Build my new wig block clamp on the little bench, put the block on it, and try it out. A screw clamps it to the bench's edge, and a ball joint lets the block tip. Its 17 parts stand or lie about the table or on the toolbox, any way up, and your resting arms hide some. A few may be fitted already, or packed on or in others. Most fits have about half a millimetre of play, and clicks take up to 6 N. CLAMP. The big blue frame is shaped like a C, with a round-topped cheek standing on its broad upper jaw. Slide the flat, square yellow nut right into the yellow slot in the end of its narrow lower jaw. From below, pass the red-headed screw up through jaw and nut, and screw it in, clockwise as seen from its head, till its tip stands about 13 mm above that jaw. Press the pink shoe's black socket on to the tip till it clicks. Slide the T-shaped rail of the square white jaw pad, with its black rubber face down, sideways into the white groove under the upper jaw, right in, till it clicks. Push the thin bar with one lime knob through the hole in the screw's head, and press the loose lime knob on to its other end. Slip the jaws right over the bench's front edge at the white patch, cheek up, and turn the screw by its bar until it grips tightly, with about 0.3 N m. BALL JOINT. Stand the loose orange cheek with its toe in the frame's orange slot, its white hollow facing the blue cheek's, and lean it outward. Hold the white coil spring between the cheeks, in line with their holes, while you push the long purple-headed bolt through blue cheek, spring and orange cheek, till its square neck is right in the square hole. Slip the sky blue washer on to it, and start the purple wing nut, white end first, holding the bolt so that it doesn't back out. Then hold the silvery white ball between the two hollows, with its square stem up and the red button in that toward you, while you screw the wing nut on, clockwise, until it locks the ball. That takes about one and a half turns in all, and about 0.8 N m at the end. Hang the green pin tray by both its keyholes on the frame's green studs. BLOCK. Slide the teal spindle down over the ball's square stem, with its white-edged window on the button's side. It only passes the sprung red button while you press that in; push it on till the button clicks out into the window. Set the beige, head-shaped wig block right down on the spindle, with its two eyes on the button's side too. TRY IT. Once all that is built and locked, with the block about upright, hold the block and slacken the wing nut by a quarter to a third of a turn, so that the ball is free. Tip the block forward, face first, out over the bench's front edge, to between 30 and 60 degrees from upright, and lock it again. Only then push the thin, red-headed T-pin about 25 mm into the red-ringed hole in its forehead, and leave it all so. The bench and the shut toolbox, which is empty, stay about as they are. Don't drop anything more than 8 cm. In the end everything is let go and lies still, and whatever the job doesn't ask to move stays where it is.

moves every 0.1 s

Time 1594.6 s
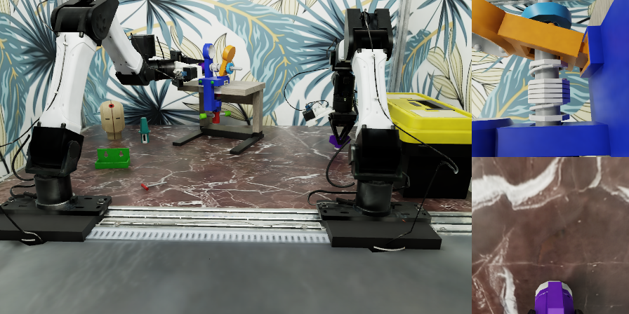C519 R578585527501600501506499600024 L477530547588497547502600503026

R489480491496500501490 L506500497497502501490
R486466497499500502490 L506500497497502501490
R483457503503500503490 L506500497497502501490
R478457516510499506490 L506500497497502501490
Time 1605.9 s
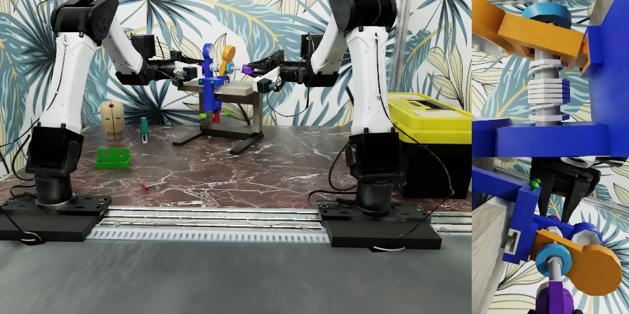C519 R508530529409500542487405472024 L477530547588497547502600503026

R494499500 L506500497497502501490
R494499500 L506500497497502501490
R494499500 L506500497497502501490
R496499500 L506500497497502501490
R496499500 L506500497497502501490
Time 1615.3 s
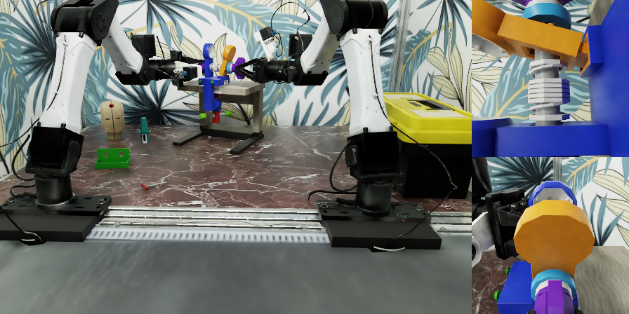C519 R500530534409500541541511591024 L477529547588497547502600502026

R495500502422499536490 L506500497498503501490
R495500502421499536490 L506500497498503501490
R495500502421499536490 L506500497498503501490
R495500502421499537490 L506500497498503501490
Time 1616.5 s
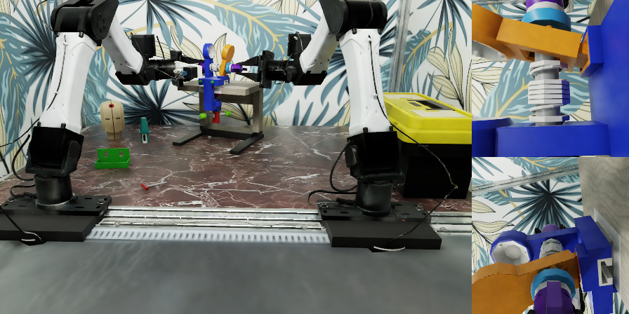C519 R500531534409500541492598482024 L477529547588497547502600502026

R495499502 L506500497498503501490
R495499502 L506500497498503501490
R496499502 L506500497498503501490
R496499502 L506500497498503501490
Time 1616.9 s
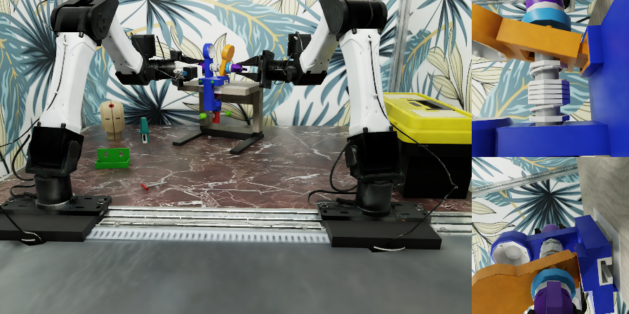C519 R500531534409500541491598481024 L477529547588497547502600502026

R496499502 L506501497498503501490
R496499502 L506500497498503501490
R496500502 L506500497498503501490
R496499502 L506500497498503501490
R496499502 L506500497498503501490
R499499501 L506500497498503501490
R502499501 L506500497498503501490
R503499500 L506500497498503501490
R505499499 L506500497498503501490
R507499499 L506500497498503501490
R507499499 L506500497498503501490
R506499498 L506501497498503501490
R504499497 L506500497498503501490
R504499497 L506500497498503501490
R504499497 L506500497498503501490
R504499498 L506500497498503501490
R504499498 L506500497498503501490
R504499498 L506500497498503501490
R504499498 L506500497498503501490
R504499498 L506500497498503501490
R504499498 L506501497498503501490
R504499498 L506500497498503501490
R505499498 L506501497498503501490
R505499498501501500521 L506500497498503501490
R504499498501501500521 L506500497498503501490
R504499497501501500518 L506500497498503501490
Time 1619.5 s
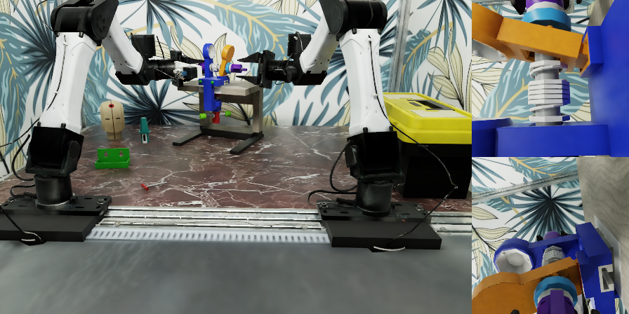C519 R500531535410500544490598481043 L477530547588497547502600502026

R502499493 L506500497498502501490
R501500491501496500500 L506500497498502501490
R500499492501496500500 L506500497498502501490
R506497489504496498500 L506500497498502501490
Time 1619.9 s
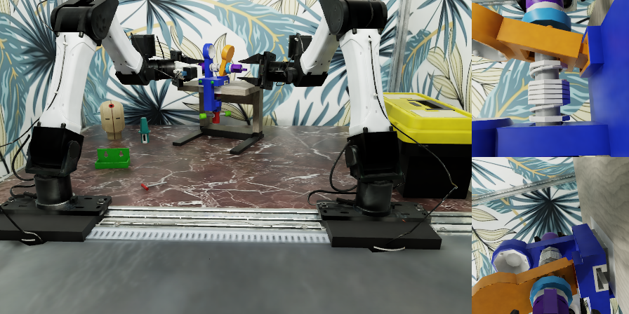C519 R501532535410500544491598480043 L477530547588497547502600502026

R510496487507496497500 L506500497498502501490
R512495487509497496500 L506500497498502501490
R511490489512498496500 L506500497497502501490
R508488490513498496500 L506500497497502501490
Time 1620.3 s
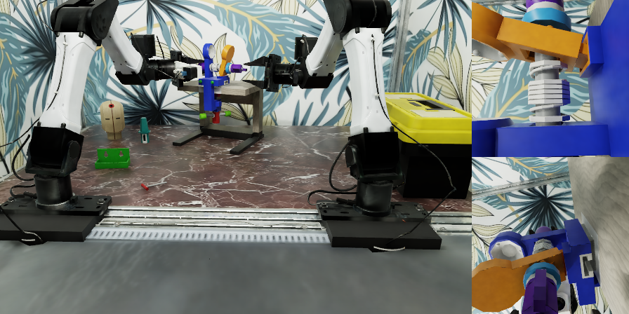C519 R505533533410501543494599484043 L477530547588497547502600503026

R507489491513498496500 L506500497497502501490
R507491493512499495500 L506500497497502501490
R508492493512499495500 L506500497497502501490
R507492493512499495500 L506500497497502501490
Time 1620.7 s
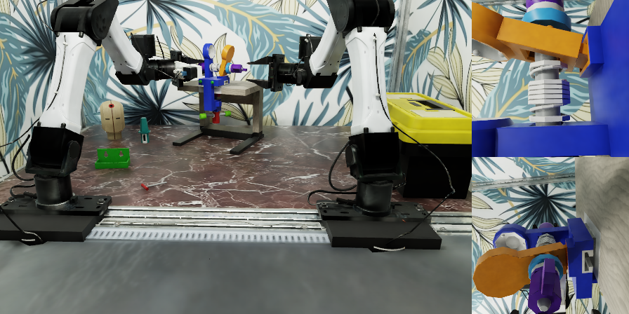C519 R508532531410501543497600493043 L477530547588497547502600503026

R505493494509499496500 L506500497497502501490
R501493495507499498500 L506500497497502501490
R500493495524499489500 L506500497497502501490
R499493495542499481500 L506500497497502501490
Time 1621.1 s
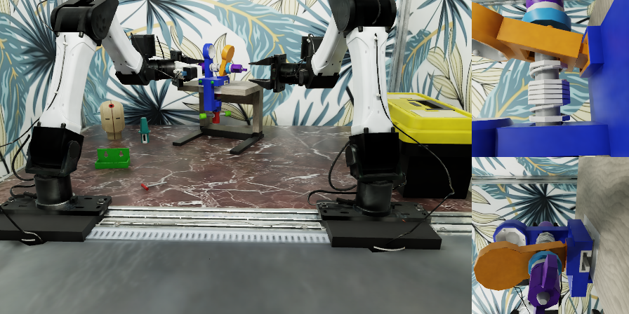C519 R509532531410501543503600505043 L477530547588497547502600502026

R499493496557500473500 L506500497497502501490
R499493496564500470500 L506500497497502501490
R499493496568500468500 L506500497497502501490
R499493496570500467500 L506500497498502501490
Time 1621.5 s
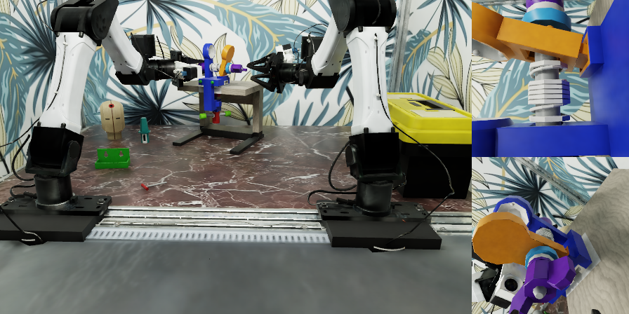C519 R509532531410501543528577557043 L477530547588497547502600503026

R499493496571500467500 L506500497497502501490
R499493496571500466500 L506500497497502501490
R499493496571500466500 L506500497497502501490
R499494496571500466500 L506500497497502501490
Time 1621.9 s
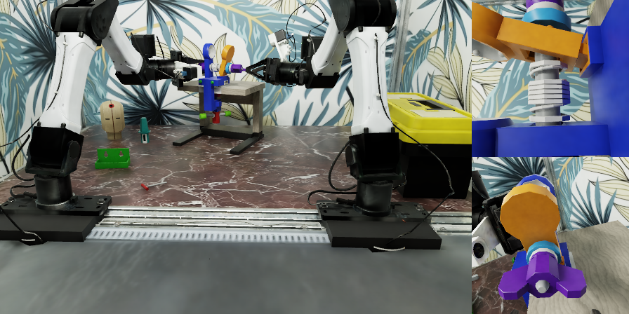C519 R509531531410501543543514589043 L477530547588497547502600503026

R499494496570500466500 L506500497497502501490
R499495496570500467500 L506500497497502501490
R499495496570500467500 L506500497497502501490
R499495497570500467500 L506500498497502501490
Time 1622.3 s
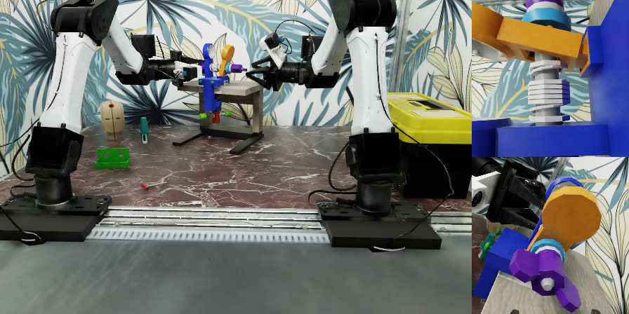C519 R509530531410500543538452579043 L477530547588497547502600503026

R499496497569500466500 L506500497497502501490
R499497497569501466500 L506500497497502501490
R499497497549500476500 L506500497498502501490
R499497497530500485500 L506500497498502501490
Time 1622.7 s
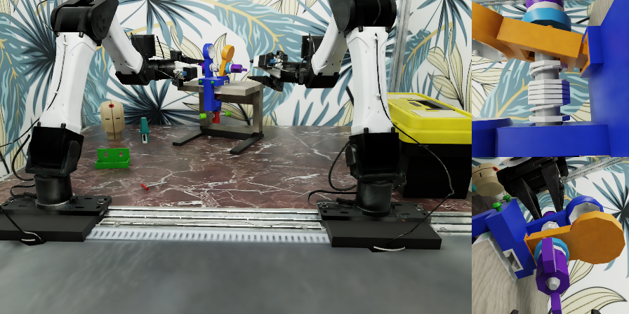C519 R509530530410500543514405528043 L477530547588497547502600503026

R499497497515499492500 L506500497497502501490
R499497497507499496500 L506500497497502501490
R499497497503499498500 L506500497497502501490
R499497497 L506500497497502501490
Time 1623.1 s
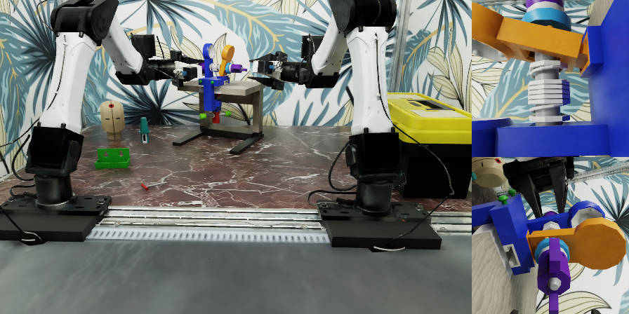C519 R508530530410499543509402518043 L477530547588497547502600503026

R499498497 L506500497497502501490
R500499498 L506500497497502501490
L506500497497502501490
R500503500 L506500497497502501490
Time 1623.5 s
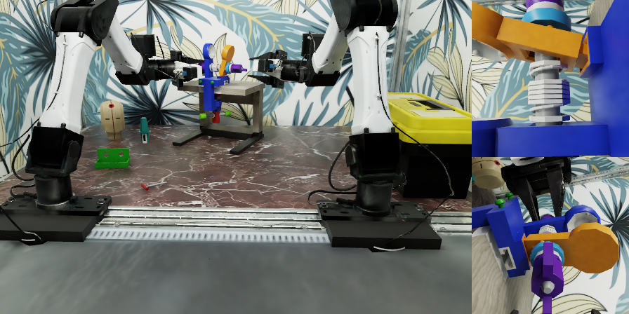C519 R508529529409499543509402517043 L477530547588497547502600503026

R500503500 L506500497497502501490
L506500497497502501490
L506500497497502501490
L506500497497502501490
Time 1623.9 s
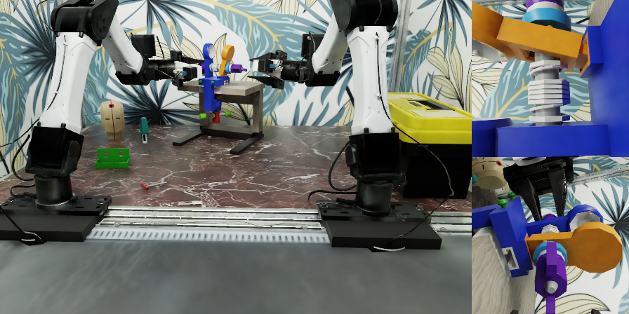C519 R508529529409500542509402518044 L477530547588497547502600503026

L506500497497502501490
R494499502499501500500 L506500497498502501490
R487498504499502501500 L506500498497502501490
R483497506 L506500497497502501490
R480496507 L506500497498502501490
R483496508 L506500497498502501490
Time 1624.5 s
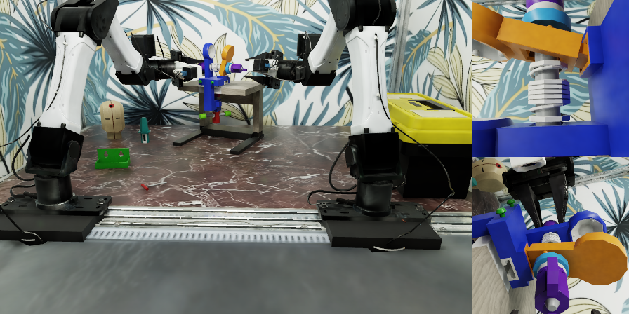C519 R505529529409500542509402519044 L477530547588497547502600503026

R487498510 L506500497497502501490
R489501511 L506500497497502501490
R488503511 L506500497497502501490
R487506511 L506500498497502501490
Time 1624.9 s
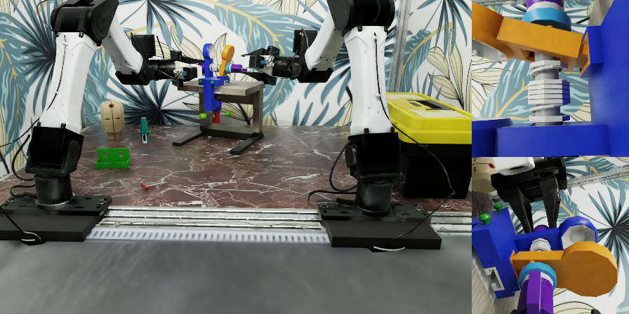C519 R503526530410499543509402517044 L477530547588497547502600503026

R486508510497500500500 L506500497497502501490
R487510511 L506500497497502501490
R487510511 L506500497497502501490
R488510510 L506500497497502500490
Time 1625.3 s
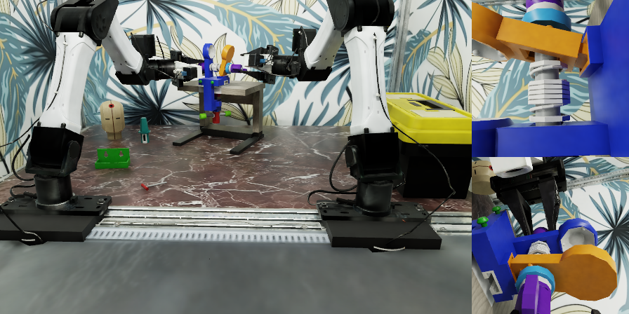C519 R502526530409499542509402518044 L477530547588497547502600503026

R488510510 L506500497497502500490
R488510510 L506500497497502500490
R488510510 L506500497497502500490
R488510510 L506500497497502500490
R488510510 L506500497497502500490
R488510510 L506500497497502500490
R488510510 L506500497497502500490
R488510510 L506500497497502500490
R488510510 L506500497497502500490
R488510510 L506500497497502500490
R488510510 L506500497497502500490
R488510510499501501460 L506500497497502500490
R488510510499501501460 L506500497497502500490
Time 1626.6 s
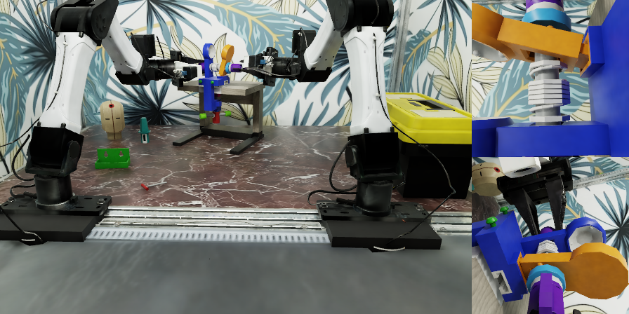C519 R502528530409501541508403521015 L477530547588497547502600502026

R488504510501502501479 L506500497498502501490
R489497509503503501492 L507500496499503501490
R489497509503503501492 L507500496499503501490
R489497509503503501492 L507500496498503501490
R489497509503503501492 L507500496499503501490
R489497509503503501492 L507500496498503501490
R489497509503503501492 L507500496498503501490
R489497509503503501492 L507500496498503501490
R489497509503503501492 L507500496499503501490
R489497509503503501492 L507500496499503501490
R489497509503503501492 L507500496498503501490
R489497509503503501492 L507500496498503501490
R489497509503503501492 L507500496499503501490
R489497509503503501492 L507500496498503501490
R489497509503503501492 L507500496498503501490
R489497509503503501492 L507500496498503501490
R489497509503503501492 L507500496499503501490
R489497509503503501536 L507500496499503501490
R489497509503503501536 L507500496498503501490
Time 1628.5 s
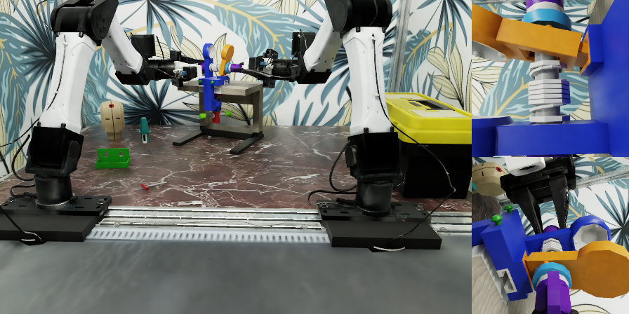C519 R502529531409501541509403522019 L477530547588498547502600502026

R489498509503503501525 L507500496499503501490
R491504504 L506500497498502501490
R501505505 L506500497498502501490
R506501504 L506500497498502501490
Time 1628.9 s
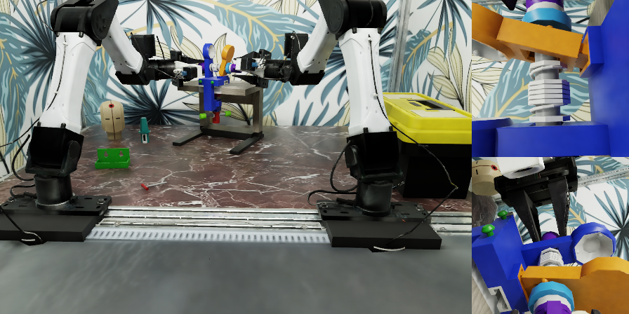C519 R497529532410500543509402520044 L477530547588497547502600502026

R511498499 L506500497498502501490
R515497495501499500500 L506500497498502501490
R517498492 L506500497498502501490
R514499491 L506500497498502501490
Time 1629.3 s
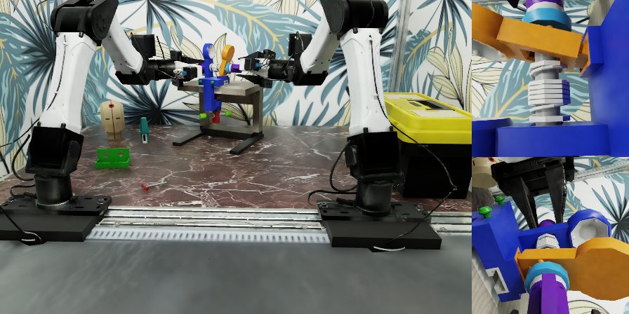C519 R500529534411499545510402518044 L477530547588497547502600502026

R510498488 L506500497498502501490
R509494487501497500500 L506500497498502501490
R510493486 L506500497498502501490
R512492486 L506500497498502501490
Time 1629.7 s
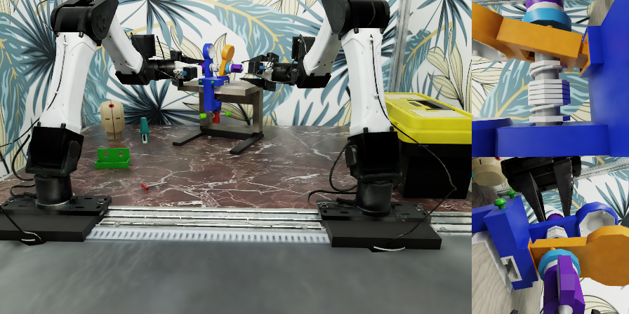C519 R503531533411501545510403520044 L477530547588497547502600502026

R511490486 L506500497498502501490
R511488486502498501500 L506500497498502501490
R508489487 L506500497498502501490
R505489488 L506500497498502501490
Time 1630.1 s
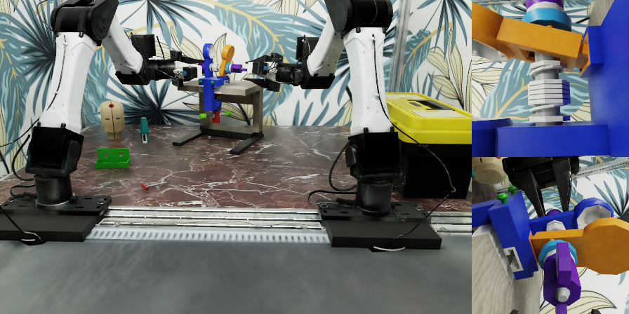C519 R506531532411500545510403520044 L477530547588497547502600502026

R503489489 L506500497498502501490
R502490489 L506500497498502501490
R502490489 L506500497498502501490
R502490489 L506500497498502501490
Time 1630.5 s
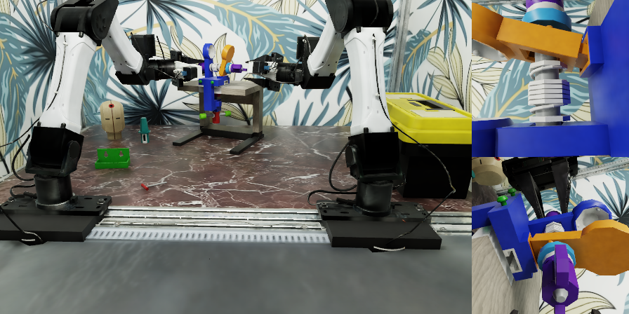C519 R506530531411500545510402520044 L477530547588497547502600502026

R502491491 L506500497498502501490
R502494495 L506500497498502501490
R501500498 L506500497498502501490
R500503500 L506500497498502501490
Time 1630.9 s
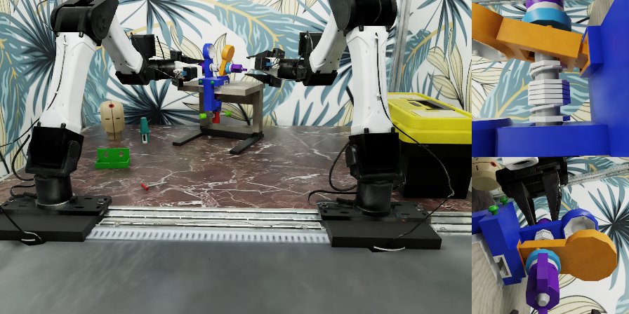C519 R506528529410498543510402518044 L477530547588497547502600502026

R500504500 L506500497498502501490
R500503501 L506500497498502501490
R500503501 L506500497498502501490
L506500497498502501490
L506500497498502501490
L506500497498502500490
L506500497498502501490
L506500497498502501490
R494502504499501500500 L506500497498502501490
R488502506 L506500497497502500490
R487502507498501500500 L506500497497502500490
R485502509 L506500497498502501490
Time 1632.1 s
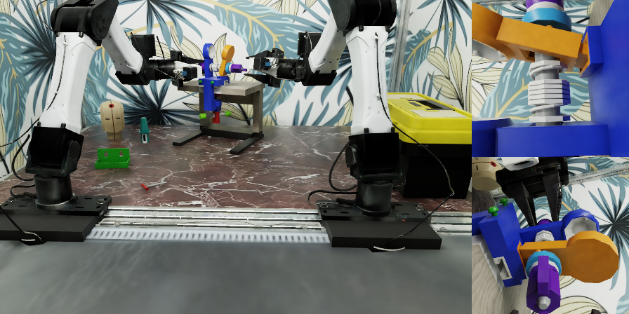C519 R505527530410498544510402518044 L477530547588497547502600502026

R484503510 L506500497498502501490
R485505510 L506500497497502500490
R486506510 L506500497497502500490
R488505509498500499500 L506500497498502501490
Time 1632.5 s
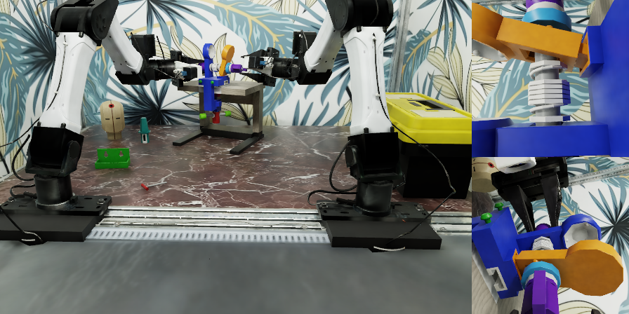C519 R502527531410499544510402518044 L477530547588497547502600502026

R488504508 L506500497498502501490
R487504508 L506500497497502500490
R488505506 L506500497497502500490
R491505506 L506500497498502501490
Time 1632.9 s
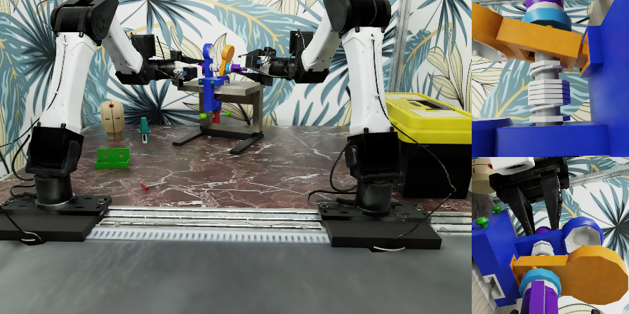C519 R500527532410499543510402519044 L477530547588497547502600502026

R493505505 L506500497498502501490
R494505506 L506500497498502501490
R494505506 L506500497497502500490
R494505505 L506500497497502500490
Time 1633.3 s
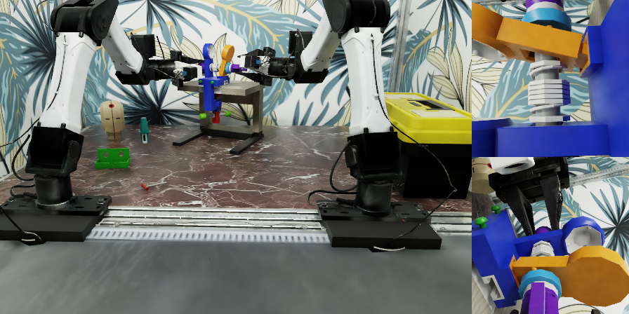C519 R500527532410499543510402519044 L477530547588497547502600502026

R495504504 L506500497497502501490
R497503502 L506500497498502501490
L506500497498502500490
L506500497497502500490
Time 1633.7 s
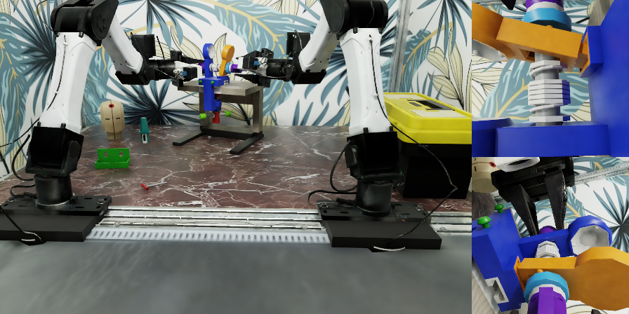C519 R499528533410500544510403520044 L477530547588497547502600502026

L506500497497502501490
L506500497498502501490
L506500497498502500490
R500500500501499500460 L506500497498502500490
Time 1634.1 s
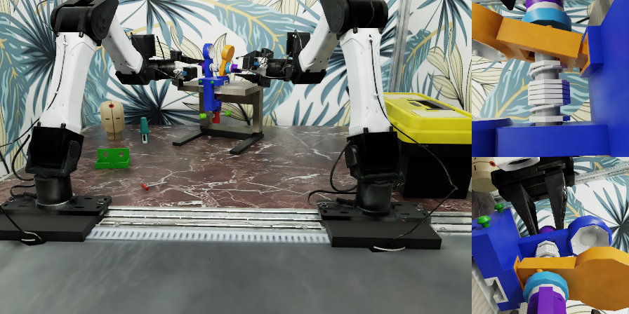C519 R499529533410501543509403521033 L477530547588497547502600502026

R500500500500499500460 L506500497497502501490
R500496500502500501478 L506500497498502501490
R500495500502500501478 L506500497498502501490
R500495500502500501478 L506500497498502501490
R500496500 L506500497498502501490
R500496500 L506500497498502501490
R500496500 L506500497498502501490
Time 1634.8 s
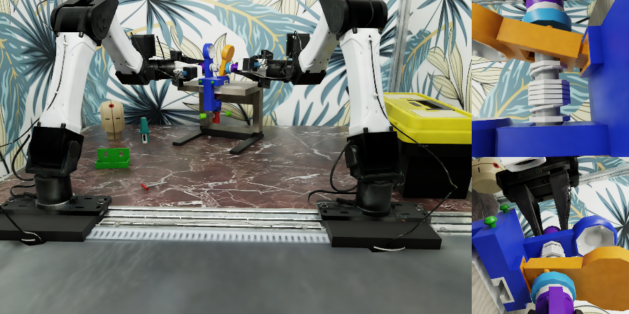C519 R499529533410501543509403521024 L477530547588498547502600502026

R500496500 L506500497498502501490
R500496500 L506500497498502501490
R500496500 L506500497498502501490
R500496500 L506500497498502501490
